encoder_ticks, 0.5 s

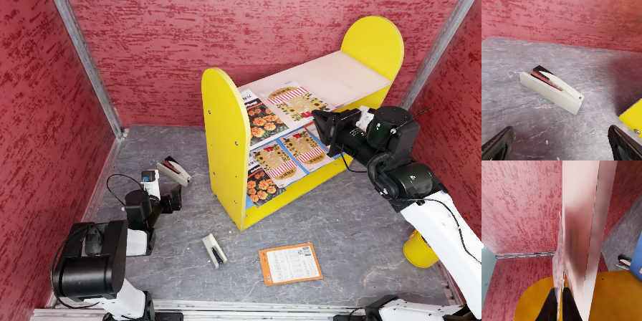R joints 24 72 82 -17 -8 90, 366 -117 440, 84 52 -13, -11 -7 -99, 4. L joints 5 90 20 50 12 -5, 388 305 94, 94 -13 -32, -8 -99 15, 88. Camera -133 64 871, 64 -1 -77, 1 -100 2
2321,2863,2981,1850,1952,3073,4,2109,3067,2277,2620,2188,1986,88

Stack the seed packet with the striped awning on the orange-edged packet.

2311,2888,3127,1719,1942,3067,0,2109,3067,2277,2620,2188,1986,88
